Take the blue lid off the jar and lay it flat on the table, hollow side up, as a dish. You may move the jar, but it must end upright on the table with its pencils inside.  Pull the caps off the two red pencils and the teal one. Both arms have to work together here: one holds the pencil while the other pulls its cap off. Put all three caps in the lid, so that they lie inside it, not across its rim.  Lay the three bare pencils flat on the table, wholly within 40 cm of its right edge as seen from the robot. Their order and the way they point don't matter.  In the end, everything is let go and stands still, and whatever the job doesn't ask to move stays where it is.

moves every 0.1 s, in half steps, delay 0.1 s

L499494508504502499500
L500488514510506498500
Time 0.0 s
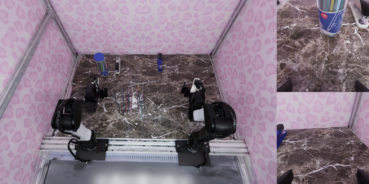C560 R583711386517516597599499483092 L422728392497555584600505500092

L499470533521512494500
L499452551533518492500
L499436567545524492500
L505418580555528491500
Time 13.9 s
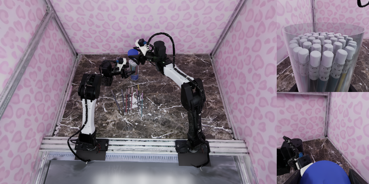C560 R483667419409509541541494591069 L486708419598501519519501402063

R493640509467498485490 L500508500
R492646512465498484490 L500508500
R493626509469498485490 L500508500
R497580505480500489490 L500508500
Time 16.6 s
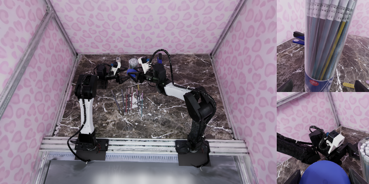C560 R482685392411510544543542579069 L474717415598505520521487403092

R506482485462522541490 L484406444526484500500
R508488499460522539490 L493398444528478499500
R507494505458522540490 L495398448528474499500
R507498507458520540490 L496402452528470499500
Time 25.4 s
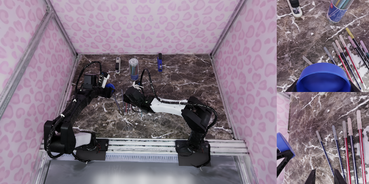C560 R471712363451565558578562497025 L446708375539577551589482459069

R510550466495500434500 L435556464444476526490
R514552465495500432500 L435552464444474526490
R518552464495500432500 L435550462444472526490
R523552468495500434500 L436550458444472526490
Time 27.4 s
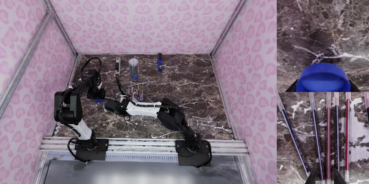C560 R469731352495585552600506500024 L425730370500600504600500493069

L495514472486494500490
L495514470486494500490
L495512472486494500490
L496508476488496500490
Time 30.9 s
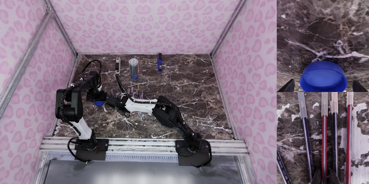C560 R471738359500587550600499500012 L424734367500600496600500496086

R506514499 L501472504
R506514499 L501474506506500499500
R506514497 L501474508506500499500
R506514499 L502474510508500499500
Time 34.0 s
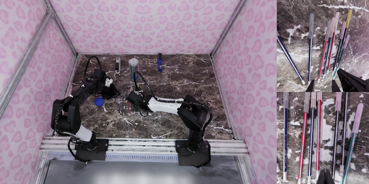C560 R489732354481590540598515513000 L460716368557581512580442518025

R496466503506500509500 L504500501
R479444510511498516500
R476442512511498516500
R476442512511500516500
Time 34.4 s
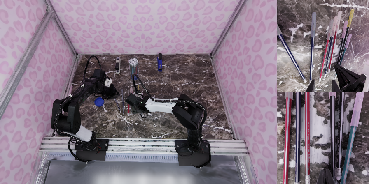C560 R491737353486592537599510512000 L459716368556582511580443518025

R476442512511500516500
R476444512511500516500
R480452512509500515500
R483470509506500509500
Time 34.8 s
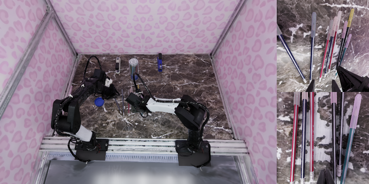C560 R490733353483590539598514512000 L459716368556582511580443518025

R489486506503500506500
R492496503
hold
hold
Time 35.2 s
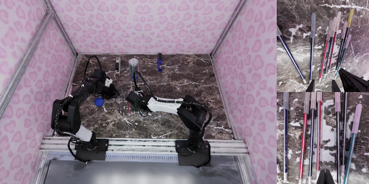C560 R489730354480589541598517512000 L459716368556582512580443517025

hold
hold
R494502499502500498524
R488502498501502496524
R475506494505506493517
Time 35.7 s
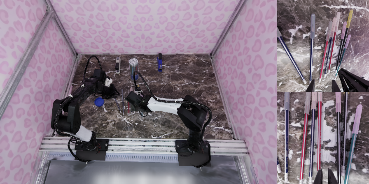C560 R488729355479588542598518512015 L460716369556582512580442517025

R467514487508510485500
R469528483507512479500
R479532483506514477500
R494530489507516479500
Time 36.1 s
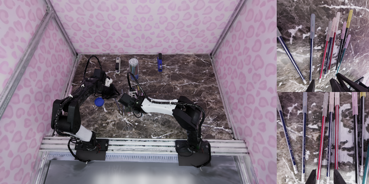C560 R479727353480587546598516512024 L460716369556582512580442517025

R505526495505514479500
R510526496505512481500
R510528496503512481500
R507530493503510481500
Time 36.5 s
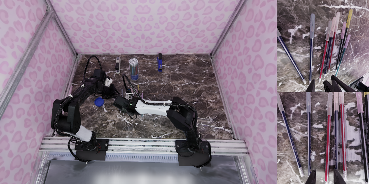C560 R475728352486586549599512507024 L460716368557582512580442517025

R505532493503508481500
R511530492503506483500
R515530493501506484500
R515530495502506486500
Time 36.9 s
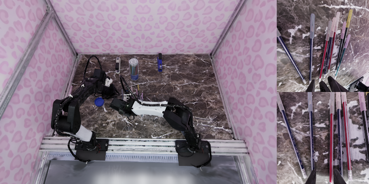C560 R473729352489586550599510505024 L460716368557582512580442517025

R516530497502504486500
R516528497502504488500
R516526497500502488500
R516526497500502488500
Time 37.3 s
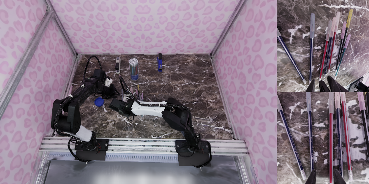C560 R473729352490585551600509504024 L460716368557582512580442517025

R515524495500502488500
R515526495500502488500
R515522495500502488500
R512514498501502492500
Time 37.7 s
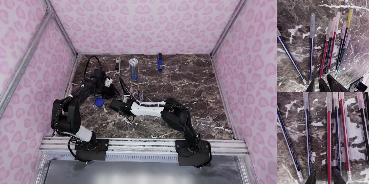C560 R474732352493586551600506503024 L460716368557582512580442517025

R506504499
hold
hold
hold
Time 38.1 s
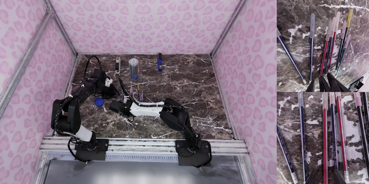C560 R475733351496586551600503502024 L460716368557582512580442517025

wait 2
R500502500500498500492
R500504502500498500492
R499508504500498498495
R499510506498496498500
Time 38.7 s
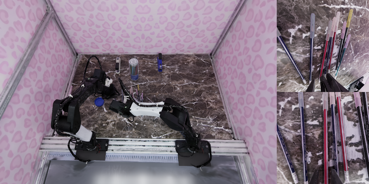C560 R475733351496586552600503502016 L460716368557582512580442517025

R499514506
R501512506498496498500
R500518502497496496500
R502528502497496494500
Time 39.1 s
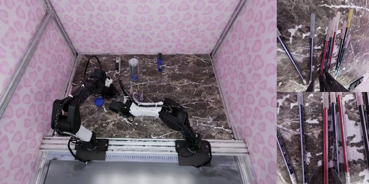C560 R475734351497586551600502503016 L460716368557582512580442517025

R504532499497496492500
R504530501497496494500
R502520502
R503514504498498498500
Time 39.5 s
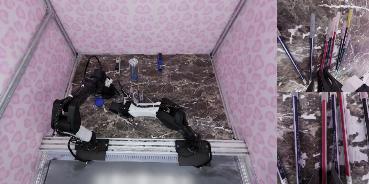C560 R476738351499586550600499503016 L460716368557582512580442517025

R504514501
R504514501
R504514499
R504514499
R504514499
R506514499495498497500
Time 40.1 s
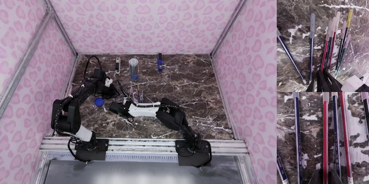C560 R475738351499586551600499503016 L460716368557582512580442517025

R506514499495498497484
R506514497495498497484
R510512496495500495495
R511512496495500495500
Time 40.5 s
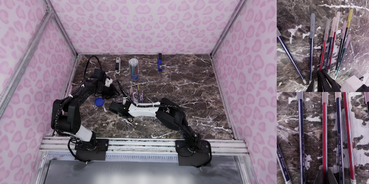C560 R474738352498586551600500505005 L460716368557582512580442517025

R510512496495500497495
R511512494495500497495
R511512494495500497495
R511512494
R511510496
R510506496
R510500496498500498496
R506488497498500502496
R504474499501500504496
R500446500502500512496
R496416501505500519496
R494400501508500523496
R492392499509498527496
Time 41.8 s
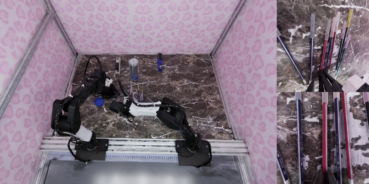C560 R476737352497587550600501505005 L460716368557582512580442517025

R488388502511494531495
R498404500509490531495
R502418502508486533496
R504428501506484534496
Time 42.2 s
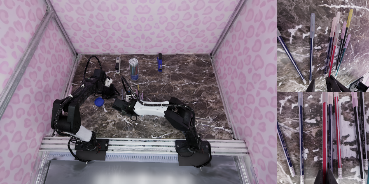C560 R479730351491587548600506507005 L460716368557582512580442517025

R498428502506484535496
R492426501506482535496
R490424502506480537496
R492426501506480537496 L506498501501498496500
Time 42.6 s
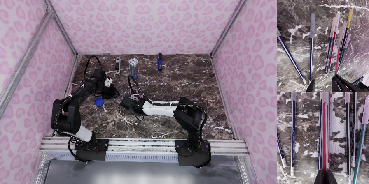C560 R485729349482588543598513513005 L460716368557582512580442517025

R494426501508480537496 L512496502501498494500
R490428500508482535496 L529488505503496483500
R484428503510484533496 L540478511506494477500
R478430504511486531496 L547474512508492474500
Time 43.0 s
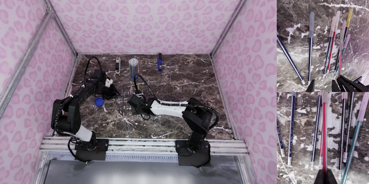C560 R489728348472588538596522519005 L461717368559580512578440518025

R477434506513490528496 L539470514508494478500
R477434506513492526496 L533466515508494478500
R477434510514494524496 L531464515511494480500
R477434510514496524496 L528466511509494482500
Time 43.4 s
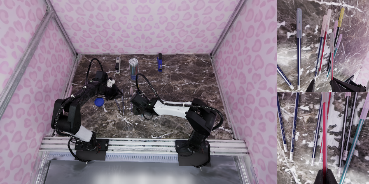C560 R490728347467588535594526523005 L466716369565575513572433520025

R478434512514496522496 L528466509509494482500
R479436510514496522496 L526464512511496484500
R480436512514498522496 L524466512511496484500
R478436512516498522496 L522468510510496486500
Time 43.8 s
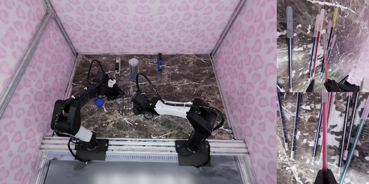C560 R490727347465588534593527525005 L469715369569571516567429522025

R478436512516500522496 L520468511510496488500
R476436512516500520496 L514470510509498490500
R478436512516500520496 L512470508509500492500
R478440512513500518496 L507472507509500494500
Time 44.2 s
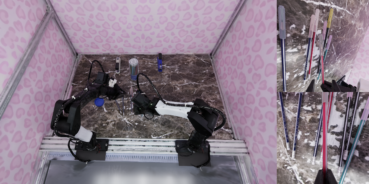C560 R490726347463586534592529525005 L471714370571568517565427522025

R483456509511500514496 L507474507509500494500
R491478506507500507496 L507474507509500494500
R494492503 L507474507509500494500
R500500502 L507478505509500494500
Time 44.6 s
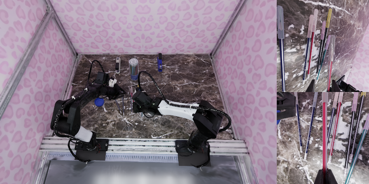C560 R487719349457582539590535527005 L471713370572567518564426521025

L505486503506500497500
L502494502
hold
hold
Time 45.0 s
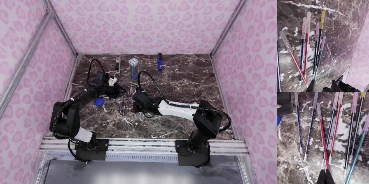C560 R487719349457581539590535527000 L472711370573565520562424519025

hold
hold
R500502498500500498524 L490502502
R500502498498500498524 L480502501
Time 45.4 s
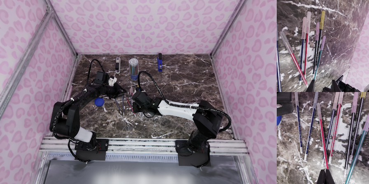C560 R487719349457581540590534527003 L472711370573565520562424519025

R498504502500500498517 L456500503
R495506507499500496500 L434500505
R484514523504496489500 L418498508
R470520538507492483500 L416494506
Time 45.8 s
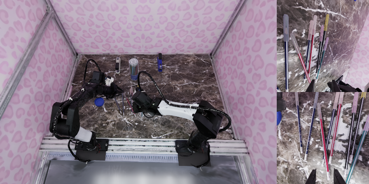C560 R487719349457581540590534528024 L465711371573565521562424521025

R458532554512488474500 L432492503502508500500
R459538560513486467500 L445498499500508500500
R477532544510490474500 L468504491496510501500
R484532539510490474500 L485502492496508501500
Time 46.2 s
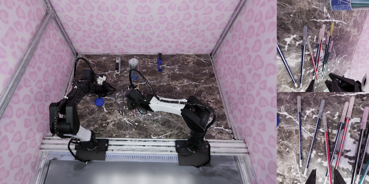C560 R479722357462582543591524535024 L454710373573565523562424520025

R490530534508492474500 L493502495498508500500
R482530538508492476500 L493500497
R489530530507494479500 L492500499
R498532523503496481500 L492500501
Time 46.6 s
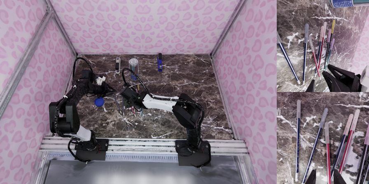C560 R475725362468583546591513540024 L453710372573565520563424518025

R499530518501496484500 L492500503
R497530517502498486500 L494500503
R498530514502498488500 L495500505
R498530514500498488500 L494502503
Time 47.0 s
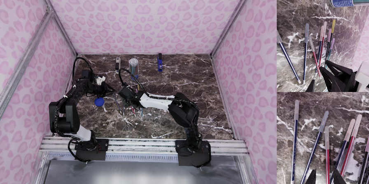C560 R474727365472584547590507543024 L453710372573565520563424518025

R502526512500500490500
R500524510499500492500
R503528508499500494500
R503526506
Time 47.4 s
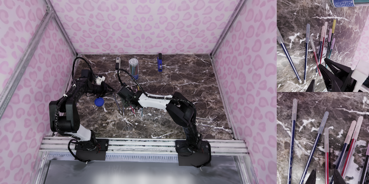C560 R474729365473584547590504544024 L452710372573565519563424518025

R503524506
R503522506
R503522506
R505522505
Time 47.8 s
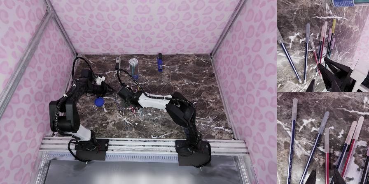C560 R473729366473584547590504544024 L452710372573565519563424518025

R503520504
R500510502
hold
R499496504
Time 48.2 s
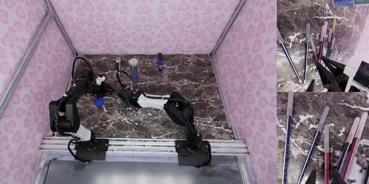C560 R474732365475585546590503544024 L452710372573565519563424518025

R498496502
R498496502
R500496502
R498496502
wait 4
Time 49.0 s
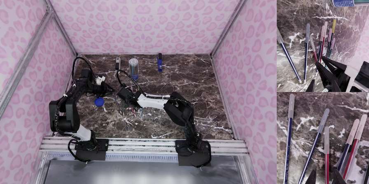C560 R473731366474584547590503544024 L452710372573565519563424518025

hold
R502504498500502498491
R502504498498502498491
R499508496498504498495
R499512492497506496500
R501518492495506497500
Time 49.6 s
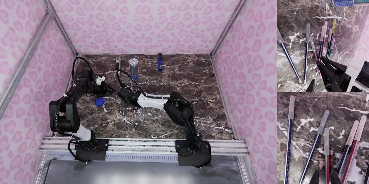C560 R473731366474584548590503543015 L452710372573565519563424518025

R502520489495504495500
R504526489495504495500
R506528489495502493500
R504524489495502495500
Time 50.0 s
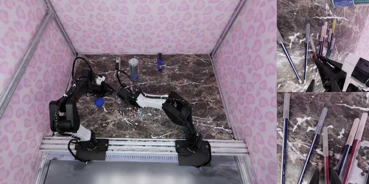C560 R473734367477585547591502541015 L452710372573565519563424518025

R504522489495502495500
R504520489495502495500
R504522489495500495500
R504522489495500495500
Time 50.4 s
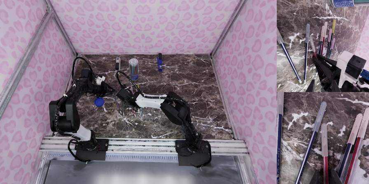C560 R474736366479586546591501541015 L452710372573565519563424518025

R504522489497500494500
R504520489497500494500
R504516489
R504516489
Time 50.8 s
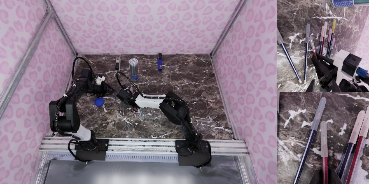C560 R474738366480587546591500541015 L452710372573565519563424518025

R504514489
R504516489
R504516489
R504516489
R504516489
R504514489
R504514489
R504514489495500497500
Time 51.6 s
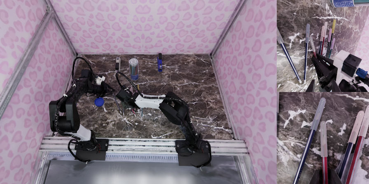C560 R474738366480586547591499540015 L452710372573565519563424518025

R504514489493498497500
R504514489493498497500
R504514489493498497500
R505514491495498497500
R505514491
R505512491
R505512491
R505512491
R505512493
R505512491
R505512491495498497485
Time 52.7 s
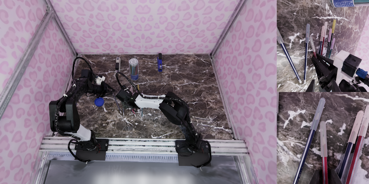C560 R474738366481586547592499540015 L452710372573565519563424518025

R505512491495498497485
R509512494495500497495
R510512496497500496495
R510510496497500496495
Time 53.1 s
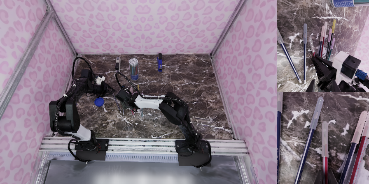C560 R473738366479586547591500541006 L452710372573565519563424518025

R510512496
R510510496
R510510496
R510510496
R510508496
R510506496
R508498499498500498495
R506490499500500500495
R504472499501500504495
R500456500503500508495
R498432502506500511495
R495408505509500517495
R495394509510502523495
R494382513513504526495
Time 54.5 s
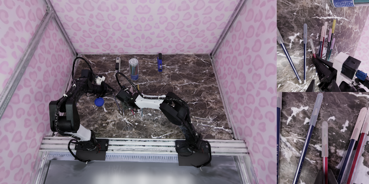C560 R474737364480587544591500541006 L452710372573565519563424518025

R492384522514506534495
R492388526513510538495
R499398531511512541495
R498402535511514543495 L502500500
